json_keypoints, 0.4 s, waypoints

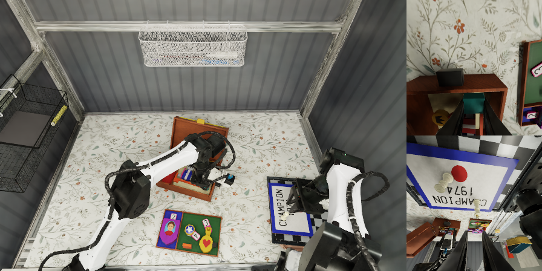R 175 -334 156, 0 34 -94, -100 0 0, 26. L 315 -64 47, -6 -12 -99, -94 33 2, 31. Camera -122 -49 882, 63 -1 -77, -2 -100 0
{"right": {"points": [174.8, -374.8, 269.0, 197.8, -334.2, 156.1, 151.5, -334.1, 156.2]}, "left": {"points": [321.8, -49.0, 166.1, 290.3, -55.1, 47.6, 338.9, -72.1, 46.8]}}

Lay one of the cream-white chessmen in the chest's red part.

{"right": {"points": [174.7, -374.8, 269.0, 197.6, -334.1, 156.1, 151.2, -334.0, 156.2]}, "left": {"points": [324.3, -49.2, 147.8, 309.7, -61.4, 28.9, 328.7, -67.6, 28.9]}}
